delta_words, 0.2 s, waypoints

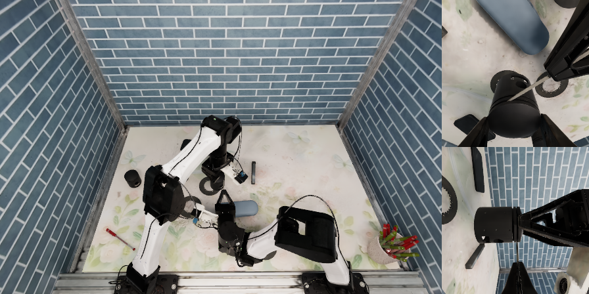R 9 743 398, -5 0 100, -2 -100 0, 2. L -14 727 468, -2 100 -2, -61 -3 -79, 56. Camera 889, 0 77 64, 100 0 0

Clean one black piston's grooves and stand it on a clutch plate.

R left 3 near 2 tipaway 0 close 2 L right 2 away 2 ccw 26 close 41
